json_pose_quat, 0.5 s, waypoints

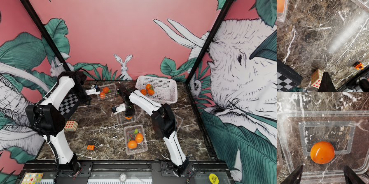R 339 5 84, 3 12 -99, 97 25 6, 71. L 363 280 160, -7 -12 -99, -74 -66 13, 0. Camera -52 -59 798, 64 -1 -77, 0 -100 1
{"right": {"position": [0.339, 0.005, 0.084], "rotation": [0.025, -0.608, -0.791, -0.054], "gripper": 0.071}, "left": {"position": [0.363, 0.280, 0.160], "rotation": [0.067, 0.912, -0.404, -0.009], "gripper": 0.000}}

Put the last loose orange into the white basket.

{"right": {"position": [0.342, 0.007, 0.030], "rotation": [0.018, -0.612, -0.789, -0.039], "gripper": 0.060}, "left": {"position": [0.362, 0.280, 0.160], "rotation": [0.065, 0.912, -0.404, -0.009]}}
